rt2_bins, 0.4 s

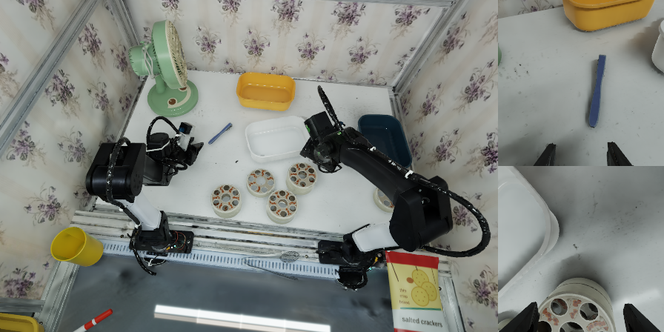R 288 -192 116, 41 -6 -91, -44 -88 -15, 65. L 357 239 59, 80 -44 -41, -49 -87 -2, 37. Camera -196 8 894, 49 3 -87, 7 -100 0

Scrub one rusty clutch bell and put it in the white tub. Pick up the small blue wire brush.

0 102 147 134 142 180 94 88 128 128 128 128 128 128 152
